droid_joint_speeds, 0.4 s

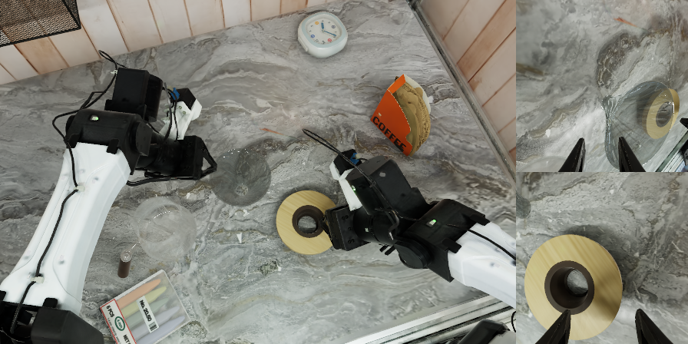R joints 20 78 41 -27 -3 20, 280 -189 59, 39 21 -90, 7 -98 -20, 58. L joints -25 135 123 -65 29 -4, 430 14 97, -1 -52 -86, -42 -78 47, 32. Camera 150 2 756, 34 -11 -93, -30 -95 0

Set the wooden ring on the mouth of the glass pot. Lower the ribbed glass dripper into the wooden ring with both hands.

[0.01, 0.14, -0.02, 0.16, 0.01, 0.01, 0.38, -0.02, 0.02, -0.04, 0.07, 0.00, -0.02, 0.66]
